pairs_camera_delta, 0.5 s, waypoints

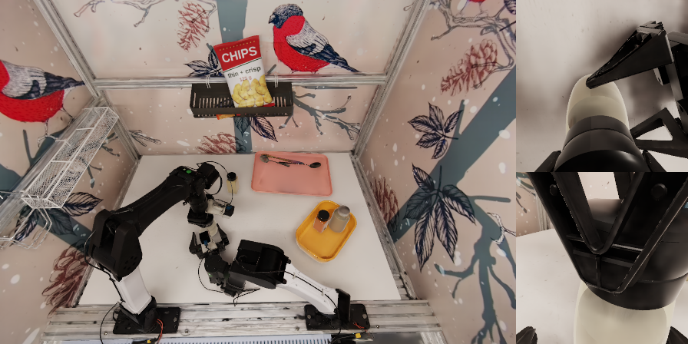R -201 230 904, -35 -71 61, 94 -30 19, 87. L -196 172 858, 1 63 78, -10 78 -62, 54. Camera 883, -1 -65 -76

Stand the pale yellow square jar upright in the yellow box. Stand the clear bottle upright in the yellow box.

R: position x=+17 y=+11 z=-39 rotation rx=-0.5 ry=-0.1 rz=+2.1 grip=+1 | L: position x=+1 y=-7 z=-11 rotation rx=-1.0 ry=-2.7 rz=-5.1 grip=+28
